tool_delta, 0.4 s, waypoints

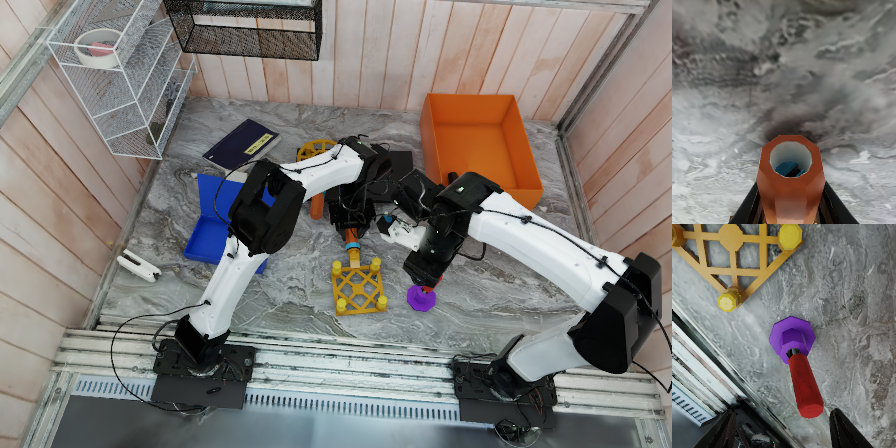R 184 736 346, -1 100 2, 59 -1 81, 60. L 47 870 501, 1 98 -19, 99 1 11, 29. Camera 894, 1 85 52, 100 -1 0

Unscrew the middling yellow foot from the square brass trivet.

R540451510499503427501 L500500500500500500490
